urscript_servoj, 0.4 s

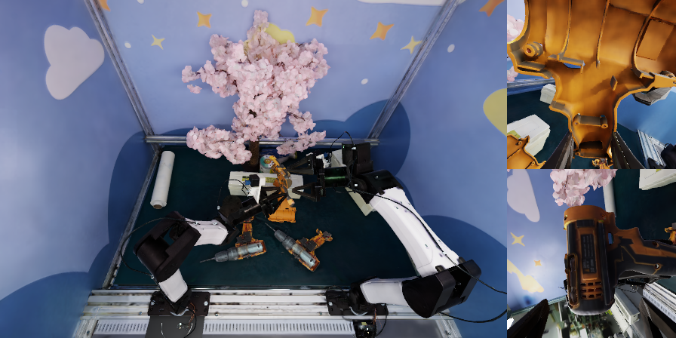R joints 17 78 80 -37 -61 63, 276 -69 348, 12 95 -29, -14 -28 -95, 93. L joints -39 97 39 71 24 -27, 299 -42 244, 41 -90 18, -87 -32 36, 39. Camera -124 64 882, 64 -1 -77, 0 -100 1
servoj([0.3032, 1.3599, 1.3960, -0.6496, -1.0605, 1.0992]) # right
rq_move(9) # right
servoj([-0.6881, 1.6940, 0.6734, 1.2419, 0.4258, -0.4644]) # left
rq_move(152) # left

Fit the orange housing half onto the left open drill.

servoj([0.3984, 1.3472, 1.3293, -0.4797, -0.9564, 1.2169]) # right
rq_move(6) # right
rq_move(180) # left
